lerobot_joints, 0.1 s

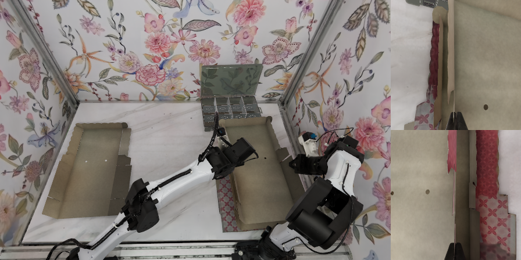R joints -47 86 65 -61 -33 -39, 258 -451 154, 49 29 -82, -2 -94 -34, 2. L joints -65 147 145 -52 -24 -64, 326 -226 142, 60 -30 -74, -2 -93 36, 2. Camera -108 -28 900, 60 -8 -79, -11 -99 2
{"right_j1.pos": -47.2, "right_j2.pos": 86.0, "right_j3.pos": 65.4, "right_j4.pos": -61.0, "right_j5.pos": -32.6, "right_j6.pos": -38.7, "right_grip.pos": 2, "left_j1.pos": -65.0, "left_j2.pos": 147.3, "left_j3.pos": 144.8, "left_j4.pos": -52.2, "left_j5.pos": -24.0, "left_j6.pos": -63.5, "left_grip.pos": 2}

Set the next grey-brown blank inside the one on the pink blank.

{"right_j1.pos": -48.6, "right_j2.pos": 88.6, "right_j3.pos": 66.4, "right_j4.pos": -62.2, "right_j5.pos": -35.3, "right_j6.pos": -40.8, "right_grip.pos": 0, "left_j1.pos": -65.5, "left_j2.pos": 151.3, "left_j3.pos": 152.4, "left_j4.pos": -58.5, "left_j5.pos": -25.6, "left_j6.pos": -64.3, "left_grip.pos": 0}
